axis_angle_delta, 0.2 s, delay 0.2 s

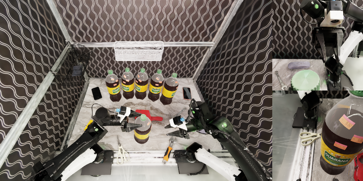R 78 -113 292, -5 87 -50, 100 5 -1, 35. L 121 38 331, -2 -100 4, -100 2 4, 57. Camera -124 57 884, 62 -1 -78, -1 -100 0

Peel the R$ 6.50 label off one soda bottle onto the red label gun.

right position: 1.3 1.1 -1.9; rotation: 0.38 -0.01 -0.93 22.5; gripper: 3.4
left position: 1.4 -2.4 0.2; rotation: -0.19 -0.41 0.89 4.1; gripper: 5.2
